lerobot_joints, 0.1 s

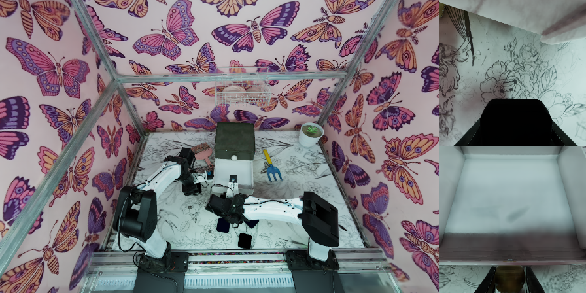R joints 69 107 72 -40 47 67, 251 11 108, 74 -8 -67, -9 -100 2, 29. L joints -14 96 67 -55 12 64, 298 189 84, 5 -23 -97, -98 -19 -1, 57. Camera -105 61 898, 63 0 -78, -1 -100 -2
{"right_j1.pos": 69.2, "right_j2.pos": 106.6, "right_j3.pos": 72.2, "right_j4.pos": -39.7, "right_j5.pos": 46.8, "right_j6.pos": 67.1, "right_grip.pos": 32, "left_j1.pos": -14.5, "left_j2.pos": 96.1, "left_j3.pos": 66.6, "left_j4.pos": -54.6, "left_j5.pos": 11.7, "left_j6.pos": 63.8, "left_grip.pos": 61}

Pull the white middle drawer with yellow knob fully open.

{"right_j1.pos": 71.1, "right_j2.pos": 104.6, "right_j3.pos": 71.2, "right_j4.pos": -42.4, "right_j5.pos": 46.0, "right_j6.pos": 70.2, "right_grip.pos": 0, "left_j1.pos": -15.7, "left_j2.pos": 95.3, "left_j3.pos": 71.6, "left_j4.pos": -64.4, "left_j5.pos": 11.7, "left_j6.pos": 63.9, "left_grip.pos": 17}
